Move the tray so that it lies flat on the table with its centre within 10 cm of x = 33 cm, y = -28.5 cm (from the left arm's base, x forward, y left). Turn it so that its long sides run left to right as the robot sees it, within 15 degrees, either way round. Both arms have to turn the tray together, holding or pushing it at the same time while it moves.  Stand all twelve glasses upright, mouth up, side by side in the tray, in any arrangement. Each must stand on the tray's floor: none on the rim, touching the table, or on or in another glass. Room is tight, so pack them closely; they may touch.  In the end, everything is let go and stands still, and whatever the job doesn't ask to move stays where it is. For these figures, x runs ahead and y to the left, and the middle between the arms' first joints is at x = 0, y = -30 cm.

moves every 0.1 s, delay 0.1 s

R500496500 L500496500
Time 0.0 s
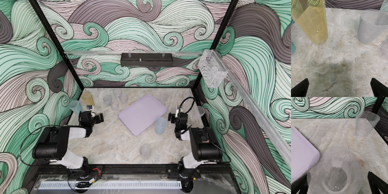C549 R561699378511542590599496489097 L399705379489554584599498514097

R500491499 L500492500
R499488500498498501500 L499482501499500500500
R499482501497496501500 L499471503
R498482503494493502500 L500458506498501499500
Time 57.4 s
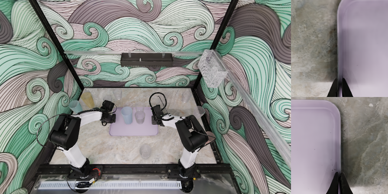C549 R523715372499586551600501500006 L430715372500594535600500500006

R501491507505502500495 L505496510505501498495
R502493505504502499495 L505497508504501498495
R502495503503502499495 L504499506503501499495
R503497501501502499495 L504500504502501499495
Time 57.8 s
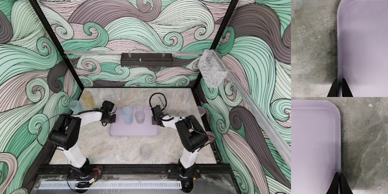C549 R524715372499586552600501500006 L430716372500594535600500500006

R503497501 L504500504
R503497501 L504499504
R503497501 L504499504
R503497501 L503499504
R503497501 L503499504
R503497501 L503499504
R503497501 L503499504
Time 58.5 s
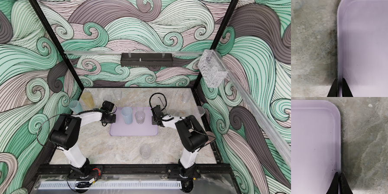C549 R524715372500585552600501500006 L430716372500594535600500500006

R502497501 L502498504
R502497501 L502498504
R502497501 L502498503
R502497501 L502498503
R502497501 L501498503
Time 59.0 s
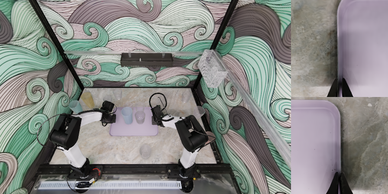C549 R524715371500586552600501499006 L430716372501593536600500500006

R502497501 L501498503
R502497501 L501498503
R502497501 L501498503
R502497501 L501498503
R502497501 L501498503
R501498501 L501498503
R501498501 L501498502
R501498502 L500498502
R501498502 L500498502
R500499502 L500498502
R499499501 L500498502
R499499501 L500498502
R500499502 L500498502
R500499502 L500498502
R500498502501499499540 L500498502500499500540
R499499501501499499540 L500498502500500500540
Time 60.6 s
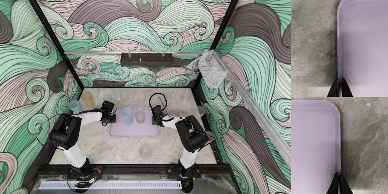C549 R525715371502585552600499498017 L430716373501593536600500500018

R497495499500499501540 L500496499500500500540
R493493497498497503540 L501496494498500499540
R493484493498497504540 L500489490497500499540
R493477491498497504528 L501482487497501499527
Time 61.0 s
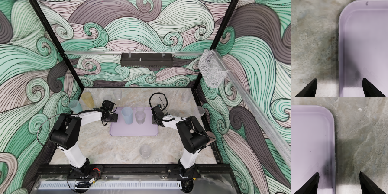C549 R526712372505584554600497496086 L430715374500592538600500500087

R502470493498497503511 L500471488498501499510
R510468497497497503500 L499463491
R520475504495497502500 L498464499499504499500
R527483510494496502500 L496470505499506500500
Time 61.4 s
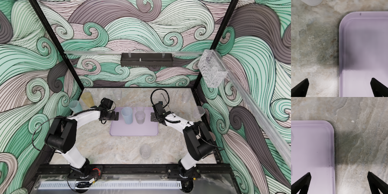C549 R530699373506582557600497494096 L431704375501591541600499500096

R526491512493494503500 L496477508498508500500
R523497513493492504500 L496482512499510500500
R520499517494491504500 L500487516499511499500
R519501520495491505500 L503492518499513499500
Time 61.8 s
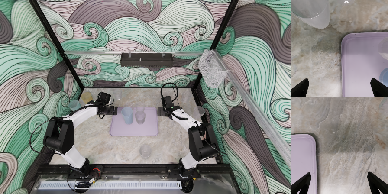C549 R544693379509583556599496490096 L428695383501588547600501496096

R508507515495490505500 L504501510497511499500
R508511515494490505500 L505502511498512499500
R510511518494490505500 L506500515499513498500
R516508525495491505500 L506496524501514497500
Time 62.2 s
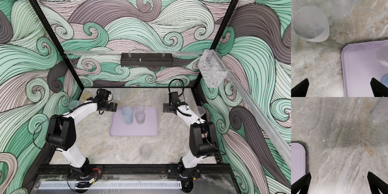C549 R552691385509583555600495492096 L429693390504587549599502488096

R511508520496492506500 L506498518501512497500
R509509519496492506500 L507498519502512497500
R510509521496492506500 L509498521502513497500
R515508527497493506500 L509496529504515496500
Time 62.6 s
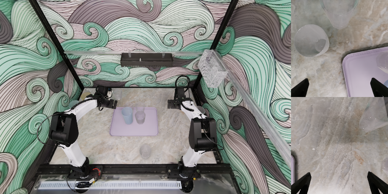C549 R561689392509583554599494491096 L429691397509586551598502480096

R511510520497494506500 L508497522503512496500
R510510520498495507500 L508497521503513496500
R511510522498496507500 L510497524504514495500
R516509529499497507500 L510496530505515495500
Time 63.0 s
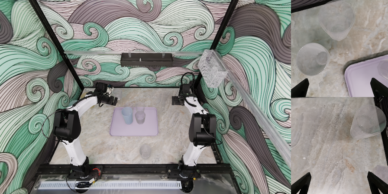C549 R570687399511583555599494488096 L429690406514583554596502472096

R512510522499497507500 L509498522503513495500
R511511521499497507500 L510498521503513495500
R512511523499497507500 L511497524503513495500
R516509529499498507500 L510497528504514495500
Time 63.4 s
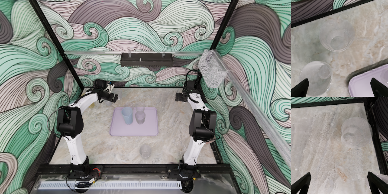C549 R579685406514582556598494483096 L430688415520580557593502464096

R512512523499497506500 L509499520502512495500
R509513519498497506500 L508502515501511496500
R505515516498496507500 L509502513500510496500
R505514518499496507500 L509503513500510496500
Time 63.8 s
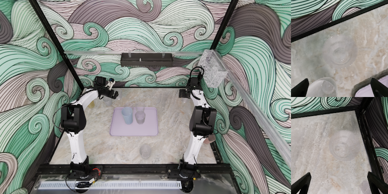C549 R586684412517581556598494479096 L430687424525576560591503458096

R505515515499496507500 L508505509499509496500
R502516513498495507500 L506507505498508496500
R496516511498494507500 L506506501498507496500
R494516510498494507500 L507505501498507496500
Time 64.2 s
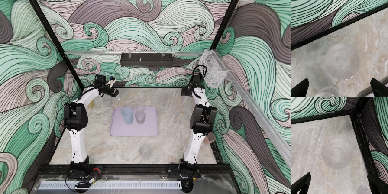C549 R591683416519580556597494476096 L430687428527575560590503456096

R494517509498494507500 L507504501498507496500
R496517510498494507500 L507504502498507496500
R497517511499494507500 L506505502498506496500
R497517511499494507500 L506506501497506496500
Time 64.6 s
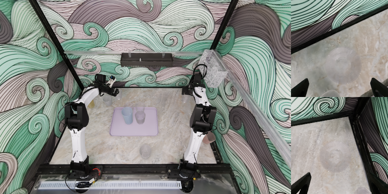C549 R593682417519580556597494476096 L431687430529574561589503454096

R495518509499494507500 L506506500497506496500
R492518508499494507500 L506506498497506496500
R490518507498494507500 L506506495497506497500
R490518507498493507500 L506506495497505497500
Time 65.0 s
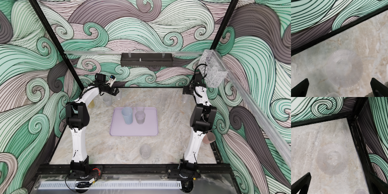C549 R594682418519580556597494475096 L431687431529574560588503453096

R490518507499493507500 L506505495497505497500
R489518506499494507500 L506505495497505496500
R490516505499494506500 L505505496498504497500
R492511504500495505500 L503504497498503498500
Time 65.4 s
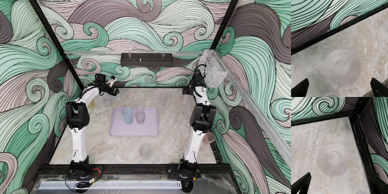C549 R593686418515582555597497478096 L432688431532575558587501451096

R494504504501497503500 L502502498
R496499503 L502502499
R498499502
R499499502
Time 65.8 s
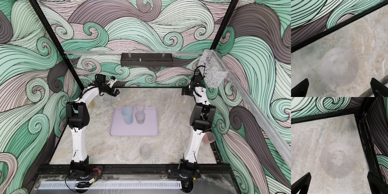C549 R592687419511582556598500481096 L432689430534575556586499449096

L500498501
hold
hold
hold
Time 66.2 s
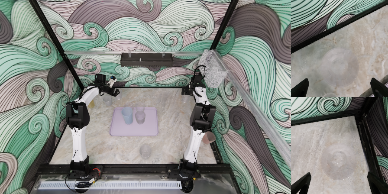C549 R592686420511582557598500481096 L432688430534575557586499449096

hold
hold
hold
hold
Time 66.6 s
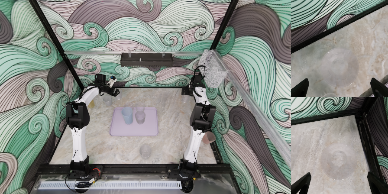C549 R592687419511582556598500481096 L432688430534575557586499449096

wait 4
R499509498
R498519497
R499526500
R500521506
R502513512504500499500
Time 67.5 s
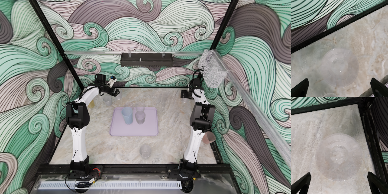C549 R591696417511584554598500481096 L432688430534575557586499449096

R502511511503500499500
R502513512
R502513512
R502510514
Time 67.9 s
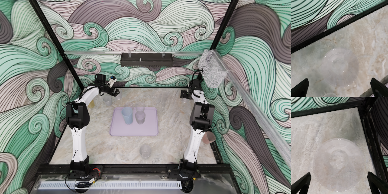C549 R592699420511583555598500481096 L432688430534575557586499449096

R502504516
R502498515
R501497511
R501499510
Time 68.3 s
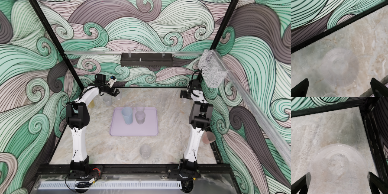C549 R593700423511582556598500481096 L432688430534575557586499449096

R500501510
R500502509
R500502505
R499502502
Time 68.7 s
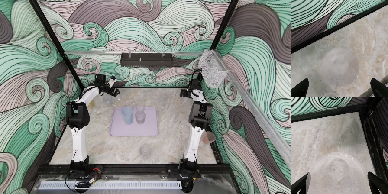C549 R593700426511581557598500481096 L432688430534575557586499449096

R499502501
R499501502
R499502502
R498502501
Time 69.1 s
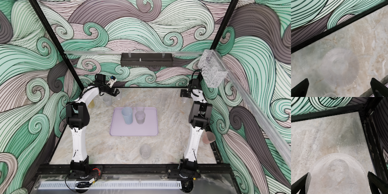C549 R594700426511582557598500481096 L432688430534575557586499449096

R498502500
R498501499
hold
hold
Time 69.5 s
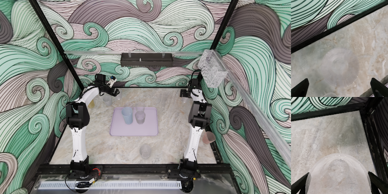C549 R593701426511582555598499481096 L432688430534575557586499449096

hold
hold
R500499501501500500479
R500499501501500500479
R500499501501500500488
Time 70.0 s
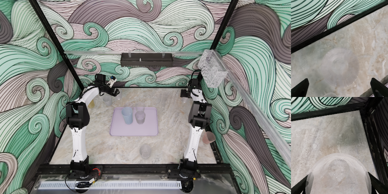C549 R593701426511582555598500481082 L432688430534575557586499449096

R500499501501500500493
R500495501501500500493
R500490501501500500493
R498481499501498500490
R495472498501497500490
R484464494501493500504
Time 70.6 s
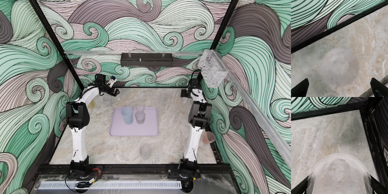C549 R593700425511583554598500481082 L432688430534575557586499449096

R473458489502490500500
R462459485502486499490
R454457482504483500490
R454461481504482500504
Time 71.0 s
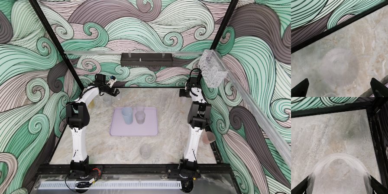C549 R584694422507584554599499489082 L432688430534575557586499449096

R455471480503482500500
R456477481503481500490
R455481480503481501490
R454480481504480501504
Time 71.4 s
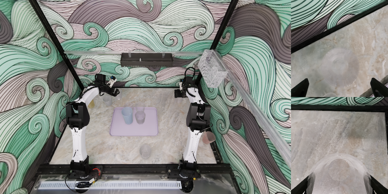C549 R571692416498585552600499505082 L432688430534575557586499449096

R453477483505479501500
R456476485506479501490
R455477486507479501490
R455480484506479501504
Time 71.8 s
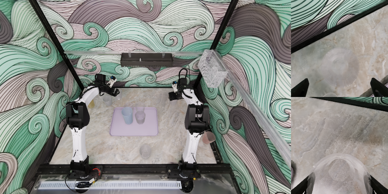C549 R557691411488586550597500523082 L432688430534575557586499449096

R456482484506480502500
R455483484506480502490
R455484484506480502490
R454484483506480502504
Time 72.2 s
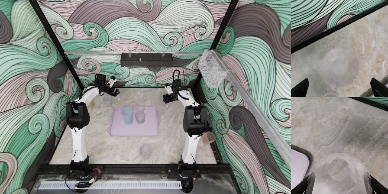C549 R544692406480586547592500540082 L432688430534575557586499449096

R453484483506480503500
R454484482506481503490
R456484482506482503490
R468483487506486503504
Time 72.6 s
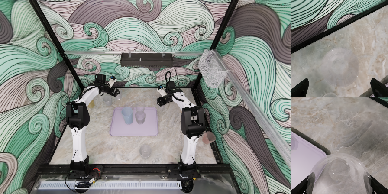C549 R530693401472586543584500555082 L432688430534575557586499449096

R472483488506488504500
R476483490506490504490
R476484489505490504490
R476483490505491503504
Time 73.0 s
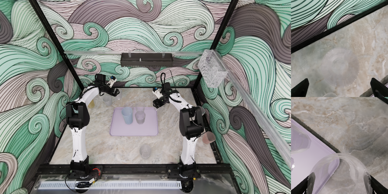C549 R523693398468586541579500561082 L432688430534575557586499449096

R479483491505492504500
R486483493505494503490
R489483494505494503490
R489483495505495503504
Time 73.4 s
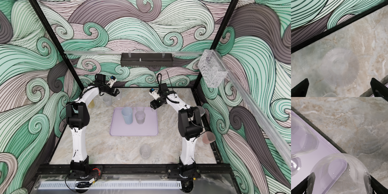C549 R519693396466585539576500565082 L432688430534575557586499449096

R488483494505494504500
R487484493505494504490
R487484493504494504490
R489483494504495503504
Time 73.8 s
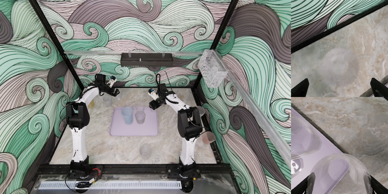C549 R516694395465585539575500566082 L432688430534575557586499449096

R491482495505496503500
R493482496505496504490
R496483497504497504490
R496483498504497503504
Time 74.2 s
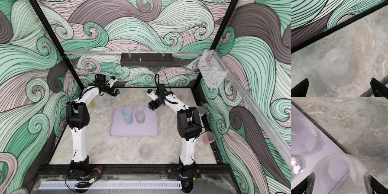C549 R515693395465585539574500567082 L432688430534575557586499449096

R496483498504497503500
R497485498504497503490
R498490498503498502490
R499497499501498501504
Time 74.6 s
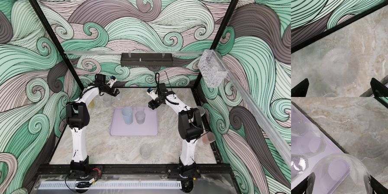C549 R514689394462583541573499569082 L432688430534575557586499449096

R500502500
R500504500499500500490
R500503500
R500503501499501500504
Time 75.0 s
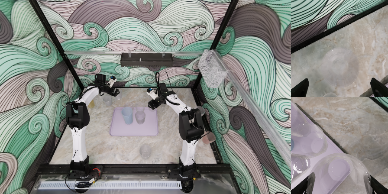C549 R514688394461582541572499570082 L432688430534575557586499449096

R501503501
R501503501499501500490
R500503501
R500503500499500500504
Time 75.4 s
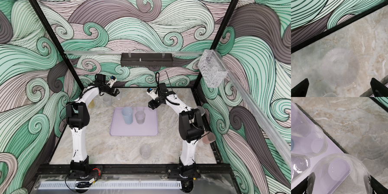C549 R514688394461582541572499570082 L432688430534575557586499449096

R500503500
R500503501499500500490
R500503500
R500503500499500500504
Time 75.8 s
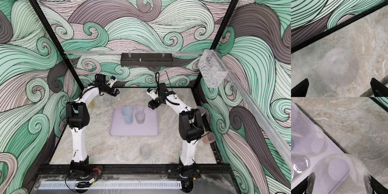C549 R514688394461582541572499570082 L432688430534575557586499449096

R500503500
R499502500500500500490
hold
R500500500500500500504
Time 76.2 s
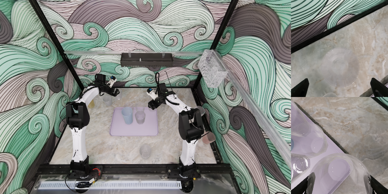C549 R514689394461583541572500570082 L432688430534575557586499449096

hold
R499504500500500500490 L501510500
R498507500 L502519500
R497513500500500500504 L505528502
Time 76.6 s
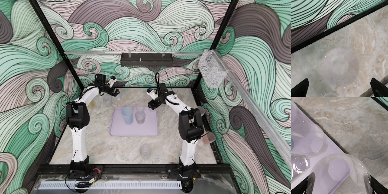C549 R513689394461582541572499570082 L432689430534575557586500449096

R498517499 L507533504500501500500
R497518498499501500490 L507530507
R497514499 L508524506
R497510500501501500504 L509517507
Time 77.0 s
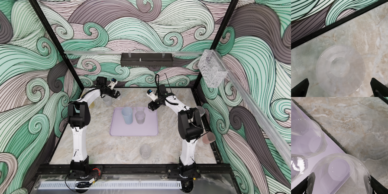C549 R513694394461583540572500569082 L433697431534575556586499449096

R497509500 L508512509
R498509500501500499490 L507509511
R498509500 L506506512
R499509500500500499504 L506502511
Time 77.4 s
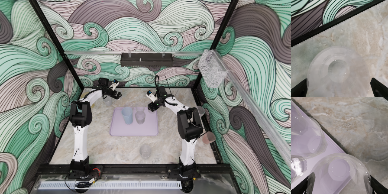C549 R513696394460582541572500569082 L435700434535575556586499449096

R499510499 L506502510
R500511498500501499490 L506503510
R500509499 L504505506
R500507499500501499504 L503506502
